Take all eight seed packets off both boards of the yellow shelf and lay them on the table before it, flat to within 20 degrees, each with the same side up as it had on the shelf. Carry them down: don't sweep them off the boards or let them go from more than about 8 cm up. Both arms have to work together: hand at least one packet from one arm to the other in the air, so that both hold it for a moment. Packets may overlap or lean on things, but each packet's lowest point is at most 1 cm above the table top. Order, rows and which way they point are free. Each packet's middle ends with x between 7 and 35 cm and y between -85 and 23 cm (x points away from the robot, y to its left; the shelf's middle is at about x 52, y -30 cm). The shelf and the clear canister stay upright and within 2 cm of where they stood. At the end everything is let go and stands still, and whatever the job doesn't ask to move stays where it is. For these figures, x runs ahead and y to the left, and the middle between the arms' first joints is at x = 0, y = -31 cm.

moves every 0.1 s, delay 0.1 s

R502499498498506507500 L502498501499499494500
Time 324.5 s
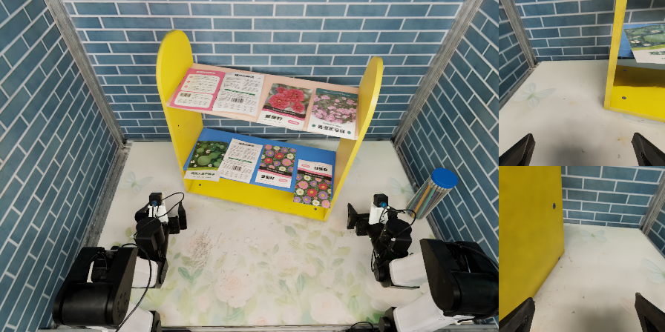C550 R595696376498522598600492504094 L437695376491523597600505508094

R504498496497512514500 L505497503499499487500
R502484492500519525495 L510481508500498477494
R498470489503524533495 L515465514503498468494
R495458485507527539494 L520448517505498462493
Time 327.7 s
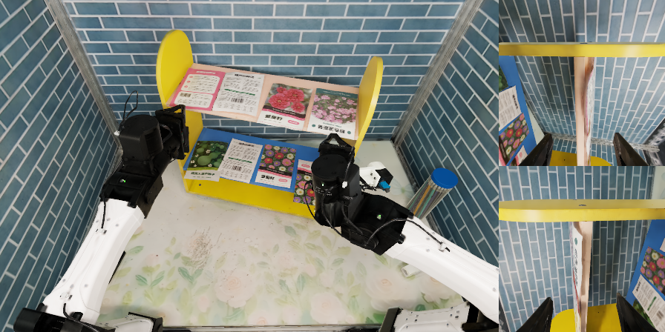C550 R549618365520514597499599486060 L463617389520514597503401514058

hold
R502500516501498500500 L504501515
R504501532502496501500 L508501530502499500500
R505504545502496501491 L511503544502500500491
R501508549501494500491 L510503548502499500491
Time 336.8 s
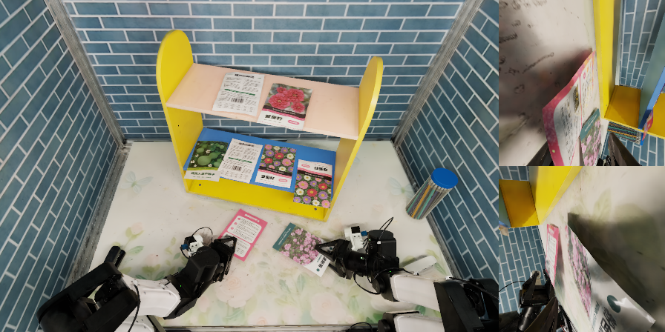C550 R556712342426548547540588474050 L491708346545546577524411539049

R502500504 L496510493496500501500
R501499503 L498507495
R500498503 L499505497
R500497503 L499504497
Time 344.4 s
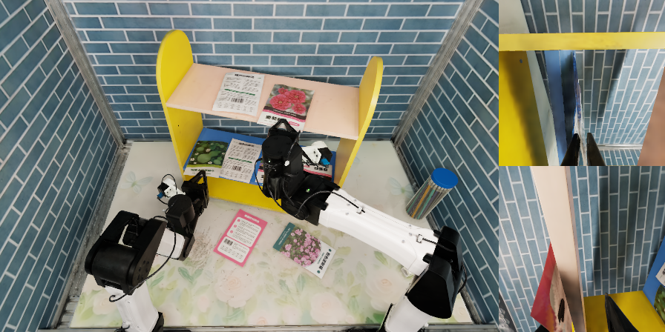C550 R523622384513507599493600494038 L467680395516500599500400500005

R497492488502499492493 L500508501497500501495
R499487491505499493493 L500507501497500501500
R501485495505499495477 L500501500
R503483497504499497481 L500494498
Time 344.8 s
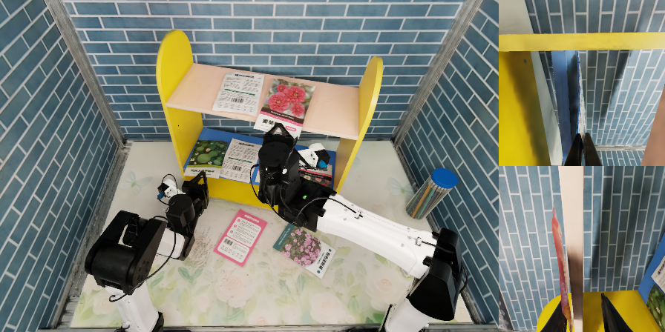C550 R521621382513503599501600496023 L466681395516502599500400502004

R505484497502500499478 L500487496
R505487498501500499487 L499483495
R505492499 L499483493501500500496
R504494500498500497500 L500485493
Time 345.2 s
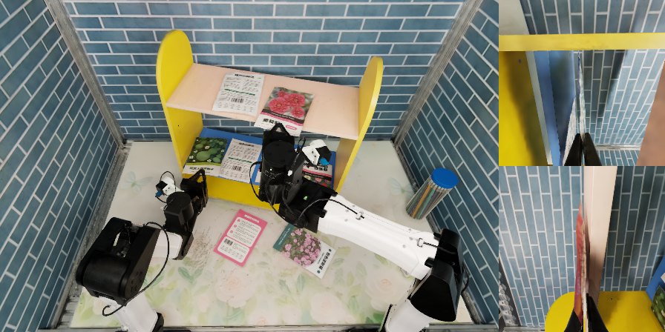C550 R521618382512501599501600499004 L466675394516501599500400501004

R504484497 L500492495
R504476496500501498497 L500499496499500500496
R502469492501500500496 L501504498
R499467489502500501496 L501506499
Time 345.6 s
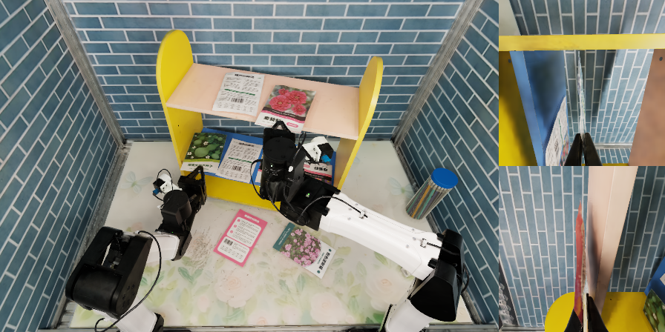C550 R522613381513501599502600499005 L466671393516499599500400499004

R498477491 L501506499
R500487495 L501506499
R501496499 L501506499
R501498500 L501505499
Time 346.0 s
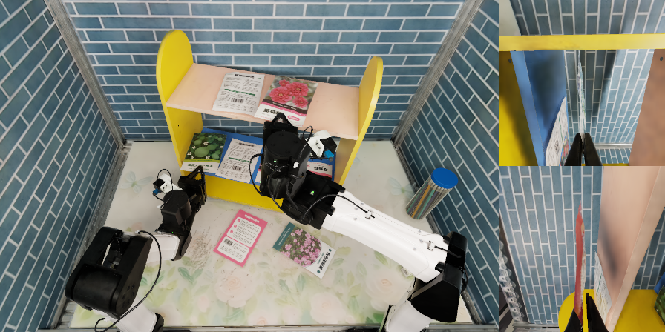C550 R521608379512499599501600501005 L466671393516499599500400499004

R500497500 L501505499
R500497500 L501505499
R500496500 L500505499
R501497500 L499505499
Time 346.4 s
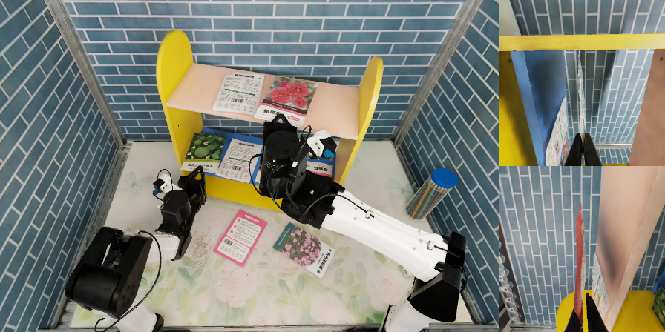C550 R521608379513500599502600500005 L466671393516499599500400499004

R501497500 L499505499
L500504500
L500502500
hold
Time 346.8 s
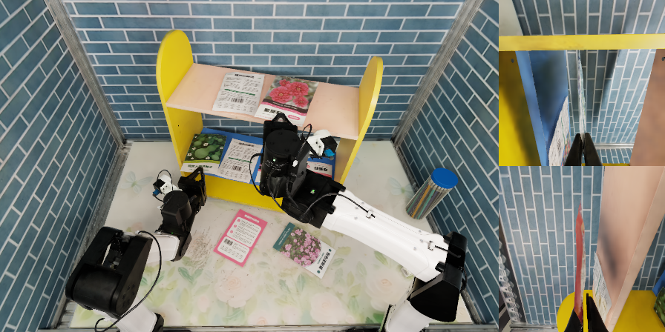C550 R521607379513500599502600500005 L466672392516500599500400500004

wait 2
R494498491502495501496 L502505492497503501496
R488495483504489501496 L503510483493505502496
R478496460507478502496 L501509464490509502496
R472493441509469504496 L500500449490512502496
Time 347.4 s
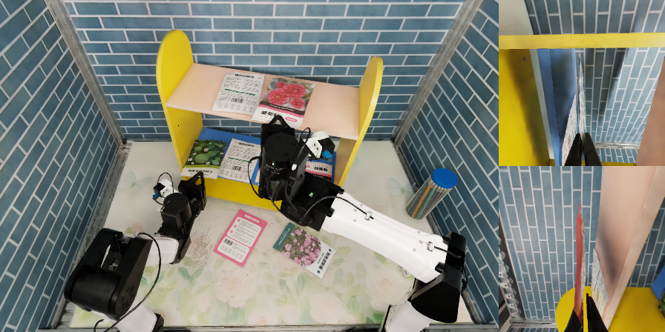C550 R516611373501499600506600501005 L466677385520509598502400509004

R469493426511462507496 L497493441493512501496
R467494423511458510496 L493496440494511501496
R465513429508457509496 L489509443492509501496
R461529435504456507496 L486517446490507502496
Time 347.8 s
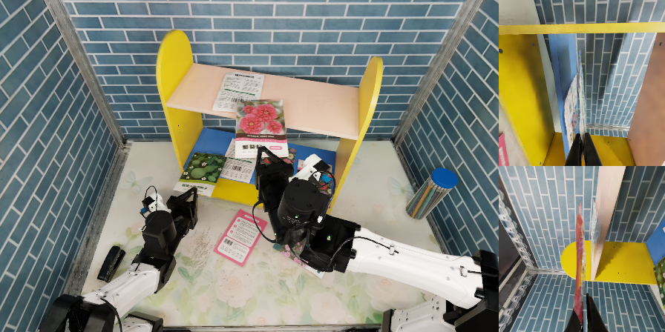C550 R507614352467493594501600508005 L462671368527509596502400509004

R460546445499458504496 L472523455487500503496
R461553450495460502496 L459526462484494504496
R465556455492462500496 L442533474476484505496
R468557457490464499496 L433540480469477505496
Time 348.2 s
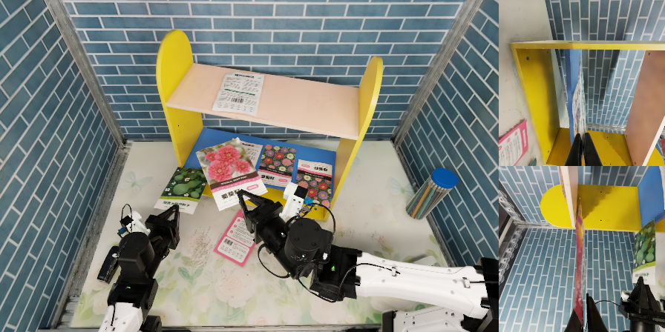C550 R495636339434501575505600503005 L447673356517515597502401515004

R472557459490466497496 L441543485460479503496
R473560461490467496496 L449536487458482502496
R475567464490468493496 L464531492465489501496
R477571465491469490496 L474530493472492500496
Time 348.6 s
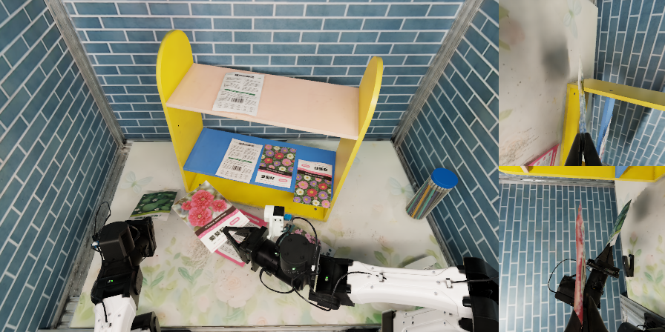C550 R487657328415517550516599495005 L429685355496553585495415553004

R482571467492471490496 L486521494484496501496
R484567467494471490496 L492507498494499502496
R488564470497473492496 L495497503501500503514
R490562474498475493497 L495499504503500503508
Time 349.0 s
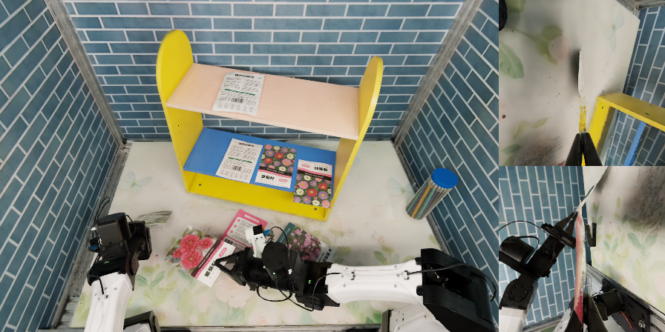C550 R482684319410536524535593492005 L426694353494566575492425566005

R494550481499481496497 L496512499503500503529
R497538487500487498497 L497525492502500503521
R499519493501492502496 L498541485498500503527
R499508497502496504496 L498544484496500502516
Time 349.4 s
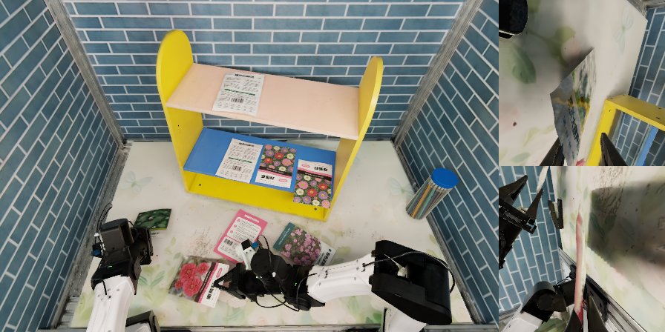C550 R480701315412546510545589495005 L426704350494569573491427568041

R500506499502498505514 L498527491498500502508
R501509500501499505508 L496509498500500502500
R506515499500499502529 L496495505503501503500
R510518499500499500521 L495491505504501503500
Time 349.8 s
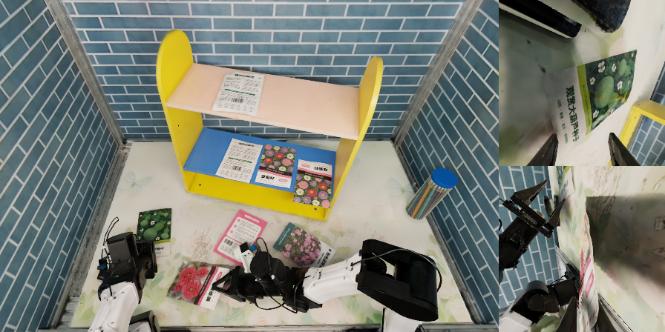C550 R480706314411545509545589496023 L427713346495572569491431572049

R511518499500499498527 L496493504503500503500
R511519500500499496515 L497494503502500502500
R508513500500499497508 L497494503
R507508500 L498494502
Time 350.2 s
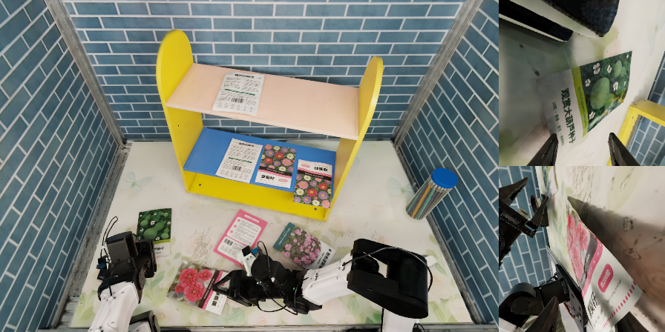C550 R482711314413549509548587496050 L426713347494572570491430571049

R506506499 L498495502
R506505499 L498495502
R506505499 L498497501
R506505499 L499498501
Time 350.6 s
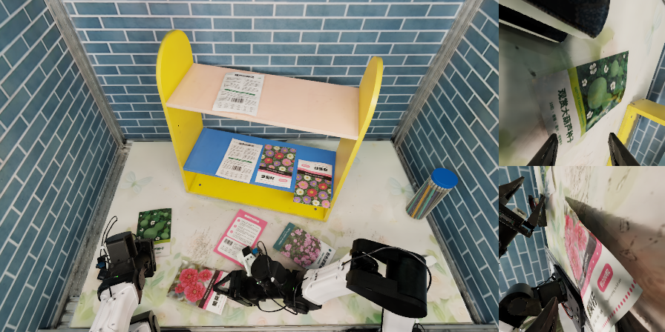C550 R482711314413549509549587496050 L426712347494571570492429570049

R505504499 L500498501
R502501500 L500498501
L500498501
R499497500
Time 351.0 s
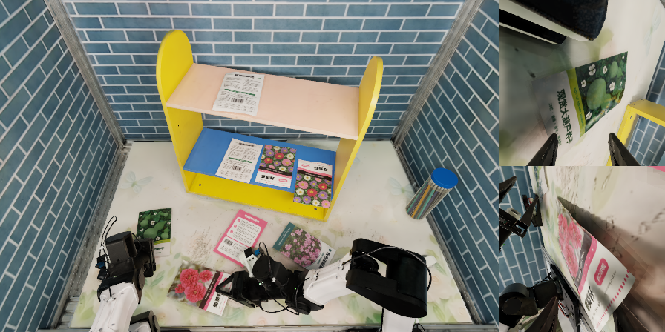C550 R484712314414550508550587496050 L426711347493570571492429570049

R499498500
hold
hold
hold
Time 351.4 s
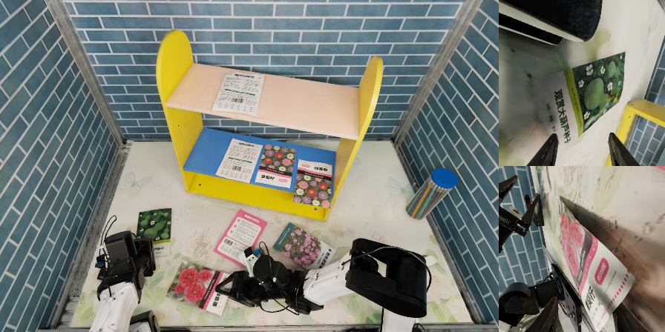C550 R484712314413549508549587496050 L426711347493570571492429570049

hold
hold
R509505498499500496500 L502505492496501499500
R518510496498500492500 L504509485492501499500
R530502499498502491500 L505507477490501498500
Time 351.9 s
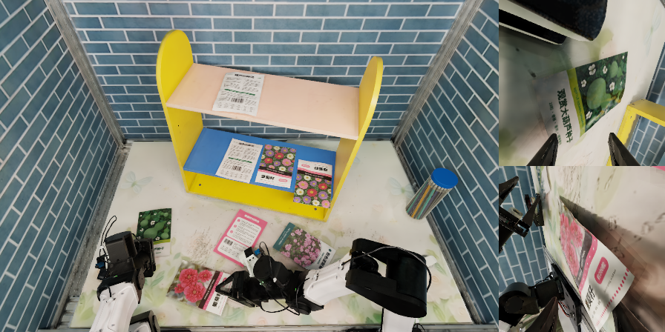C550 R485714313415551508551586495050 L426712346494572569492431572049

R538488503499504491500 L505504472488500498500
R540464519501517504500 L508478490504502500500
R535442534505529518500 L513457509520505502500
R538445545507539523500 L525446528532509502500
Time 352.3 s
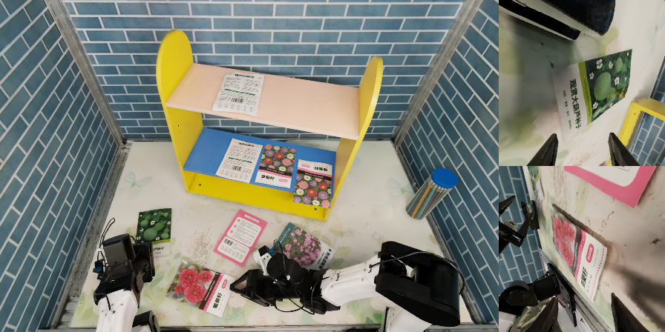C550 R497707316415551517550586491050 L427705343492569572494427568049

R541449553509546525500 L536446540538512501500
R547456557510549523500 L549460543531515498500
R553458557512552522500 L553469542524513497500
R558458555513552520505 L556468544521510496505
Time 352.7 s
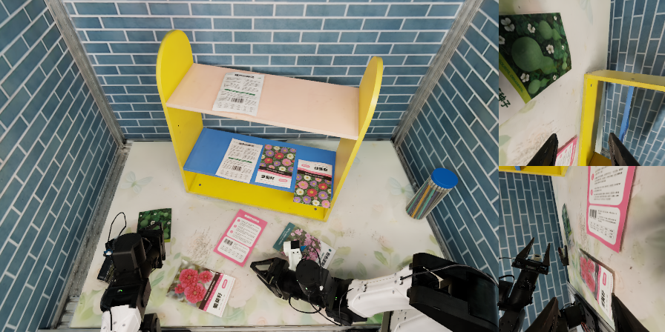C550 R511699329424534555529594483050 L443692354509544589505410544049

R562458552515553519505 L556465545521507495505
R565460547515552517500 L555460546524504494500
R568464542515552514500 L555452547526501492500
R569471537513551510500 L557456544526500491500
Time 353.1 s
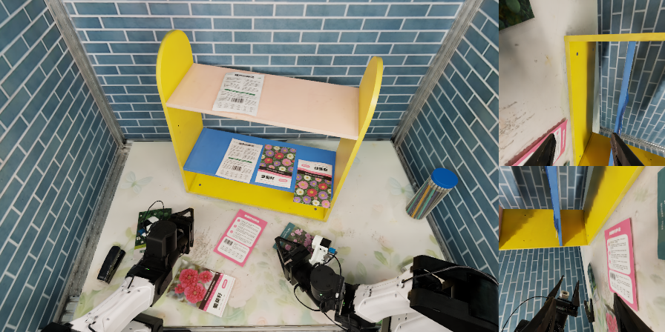C550 R528690343455514588509599489054 L464692366521538590510407536053

R570477534512551506500 L559457542526499491500
R564480533510546504500 L552468538522498492500
R554481532508541502500 L545476534518497493500
R535483525506527503500 L526482525513497494500
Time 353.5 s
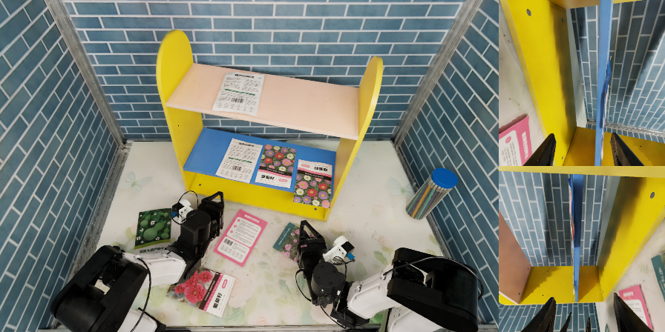C550 R547685355502503600503600497054 L486687379525521594508402519053

R520488518503516502500 L514488518508498495500
R509494509501508500500 L504491509505499497500
R504497504500504500500 L502495504504499498500
R501498502 L501498501502500498500
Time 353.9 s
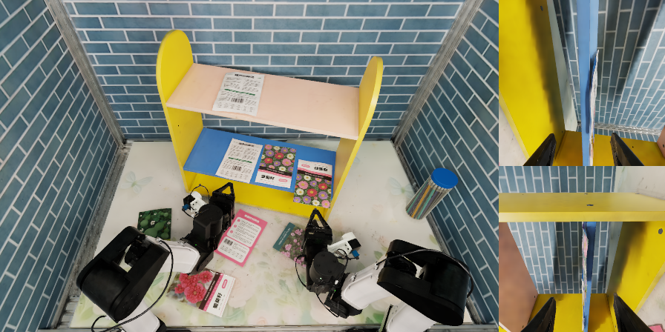C550 R550683358510501600501600499054 L488684382525516596505401515053

R501499502
R501499502
R501499502
hold
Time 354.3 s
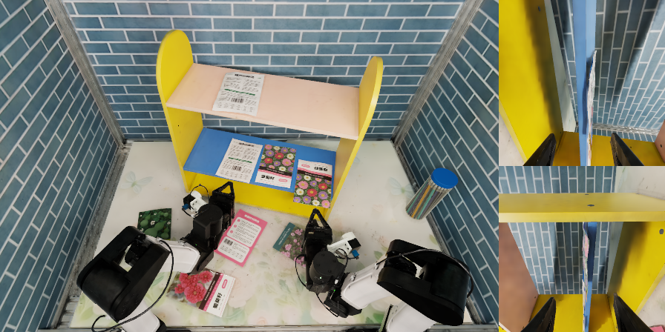C550 R550683358511501599500600499054 L488684382525515596504401514053

L500502500
hold
hold
L500502499
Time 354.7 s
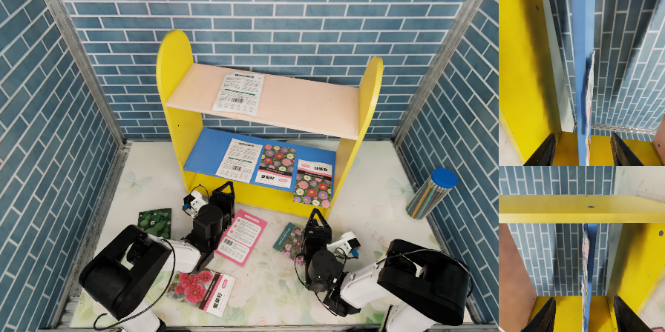C550 R551683358512501599502600498054 L489683382525513596503401513053

L500503499
R500498500 L500503499
R500498500 L500503499
R500498500 L500503499
R500498500 L499503499
R500498499 L500503499
R500498499 L500502499
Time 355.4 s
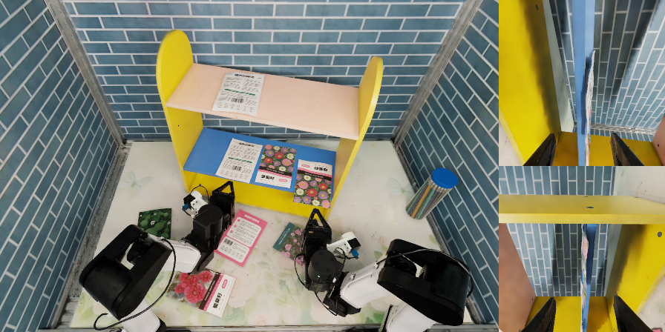C550 R551683358512502599502600498054 L489684382525514596503401513053

hold
hold
hold
hold
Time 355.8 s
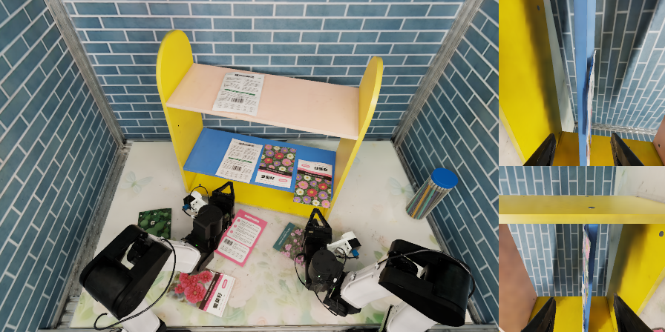C550 R551683358512501599501600499054 L488684382525514596504401514053

R498501507 L504502513
R496501515500498499500 L509504526
R496501521 L512503541501501500496
R496505523499497498500 L512498550
R495507522499496497500 L509495544503500499489
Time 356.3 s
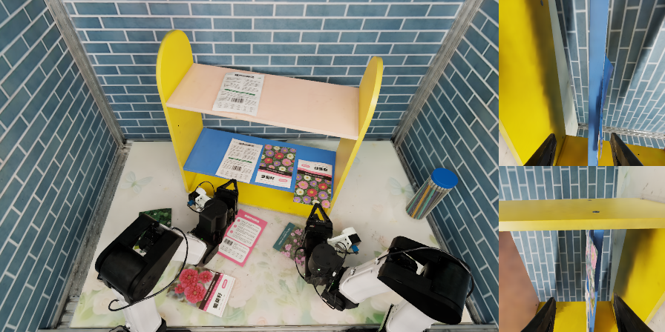C550 R552681363515500599499600500054 L492688392525516596504401516050

R495507521498496497500 L508496535503500499491
R494507519498496497500 L505500521503500500490
R495506517499496498500 L503504514503500500495
R495508515498497497491 L500511508
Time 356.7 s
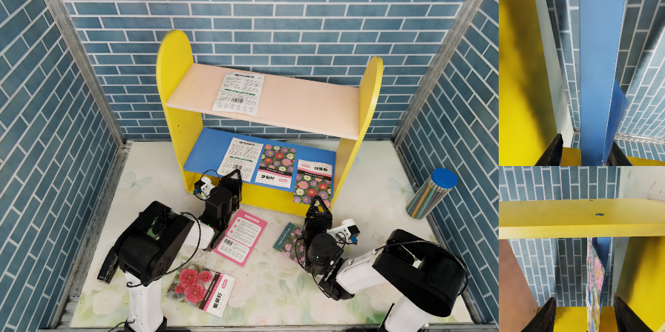C550 R553681369515500599499600500054 L494688399525512596502401512037

R495509512498497497491 L499518506
R495507510498497498485 L497523503498500503500
R495508509498497497489 L496527501496500504500
R496509507498497497480 L494527494494500505500
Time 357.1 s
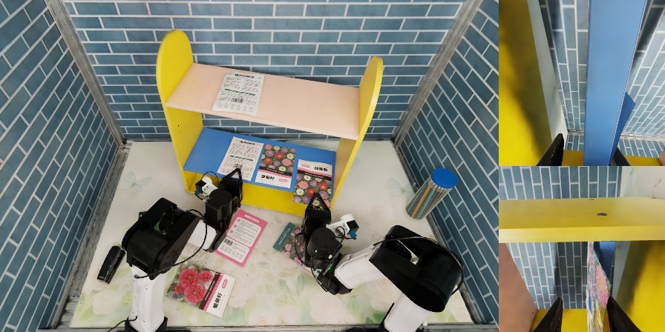C550 R553681372514500599499600500036 L494688400525506597498400506037

R496509506498498497485 L492526487493500505500
R495508505498498497481 L491526481492499506500
R495506504498498498488 L491527478491499507500
R496505504498498497485 L491523478490499507500
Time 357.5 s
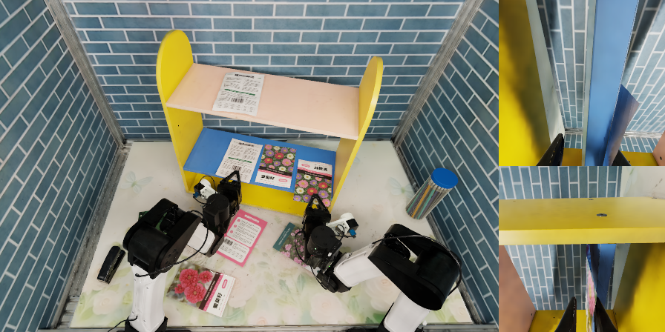C550 R553681373514500599499600500010 L492688397525503597497400504037

R497505503498498497491 L490521478490499507500
R497503503498498498500 L492511480494499506500
R496501502499498498500 L494501483498499505500
R496495501 L496495489501499504493
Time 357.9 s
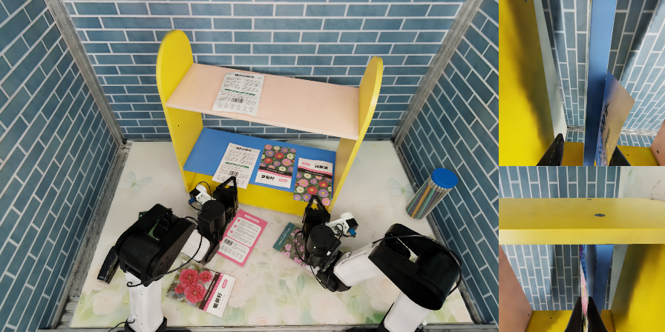C550 R553682374514502599501600498004 L490688391526505596499400506037

R496489499500498498497 L497490493503499503493
R496483497 L498487497504499502477
R496481496 L499485499504499502480
R495482495501499498497 L499486500502499502477
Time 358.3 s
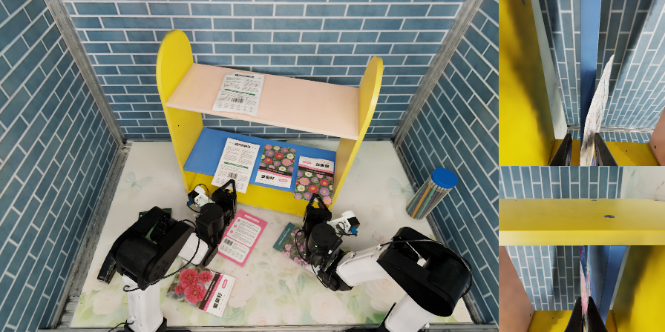C550 R554678373515501599500600499004 L490685390526503597499400503012

R492484493501498498497 L499490500500499502487
R493490495 L499496500498499503495
R495494497 L500497500498499503500
R496497499 L499488498499498503500
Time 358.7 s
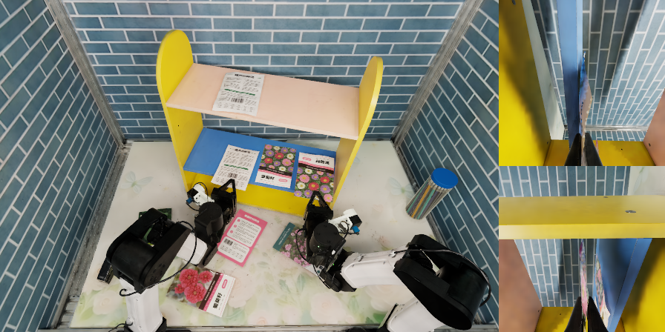C550 R553674371513500599500600500004 L490683389526502597499400502004

R496499500 L498480497499498503496
R496498500 L497471493501499501496
R496497500 L497464491504499500496
R496497500 L498473493503499500496
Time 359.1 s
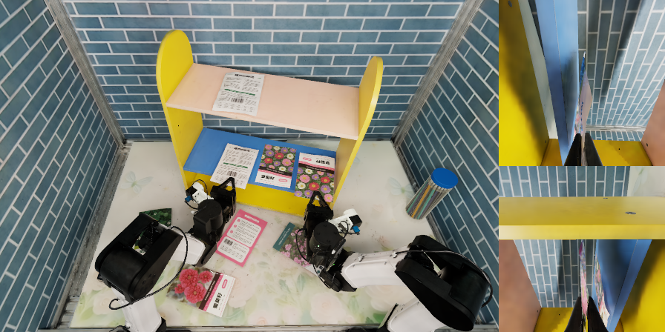C550 R552674371514500599501600500004 L489675388526500597499400500004

R496497500 L499487495
R497498500 L499497498
L498499499
L498496499
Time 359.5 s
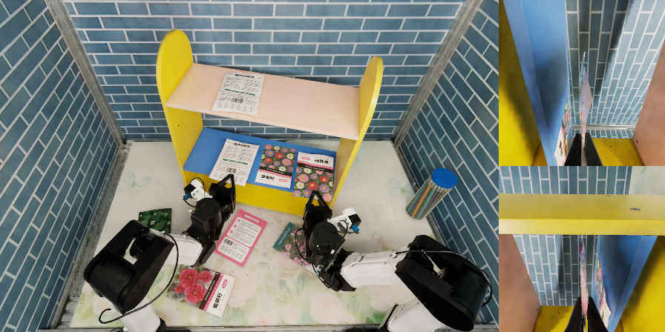C550 R552673371513500599502600500004 L489674387526501597499400501004

L498495499
L499494499
L499494499
L500496499
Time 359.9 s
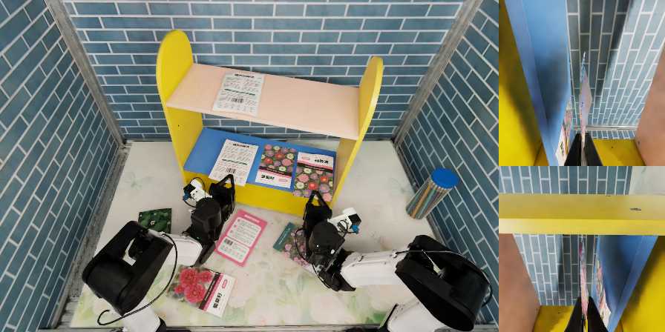C550 R552673371513500599502600500004 L489673387525501597500400501004

hold
hold
hold
R494505497496492499497
R488510495493485497497
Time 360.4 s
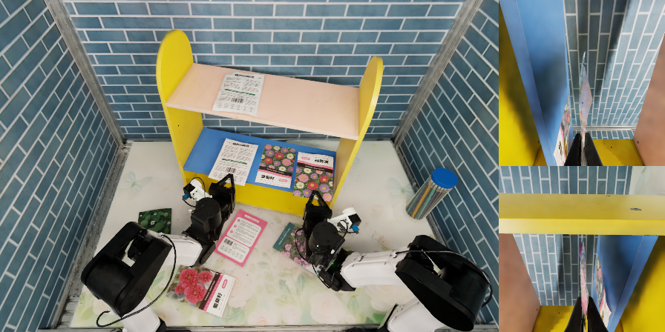C550 R551673371512500599503600499004 L489673387525500597500400500004

R486511485487475497497
R486516477482468495497
R492518467478464495497
R496520462477463494497
